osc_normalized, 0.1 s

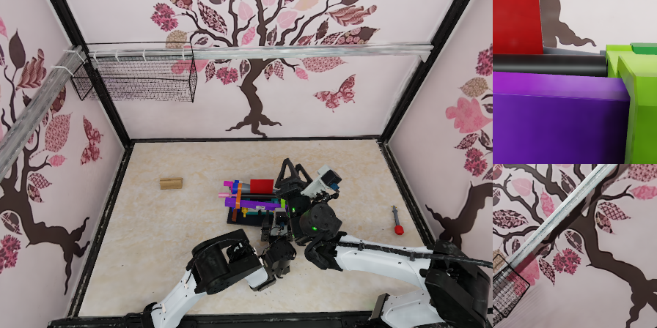R 331 -69 328, 98 4 20, 17 -71 -68, 47. L 329 -43 88, 100 -4 0, -4 -100 -2, 47. Camera -126 64 894, 64 -1 -77, -3 -100 0

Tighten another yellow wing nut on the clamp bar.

[0.000, 0.000, 0.000, 0.000, 0.000, 0.000, -0.04, 0.001, 0.002, 0.001, 0.000, 0.000, 0.000, -0.04]
